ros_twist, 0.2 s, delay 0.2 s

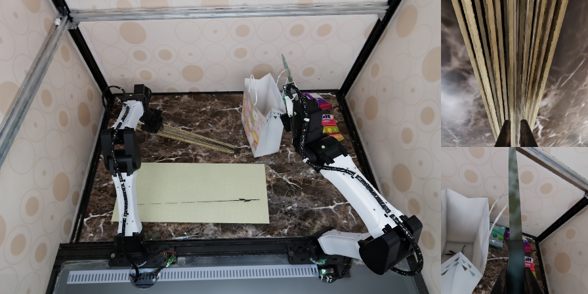R 383 -219 354, 95 -14 -29, 1 -89 46, 17. L 532 287 34, 24 -24 -94, 90 -31 30, 9. Camera -172 27 985, 53 -1 -85, -1 -100 0

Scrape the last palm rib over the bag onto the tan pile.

right_twist: {linear: {x: 0.000, y: 0.000, z: 0.000}, angular: {x: 0.00, y: 0.00, z: 0.00}}
right_gripper: {position: 0.000}
left_twist: {linear: {x: -0.304, y: -0.049, z: 0.041}, angular: {x: 0.11, y: 0.31, z: 0.34}}
left_gripper: {position: 0.017}
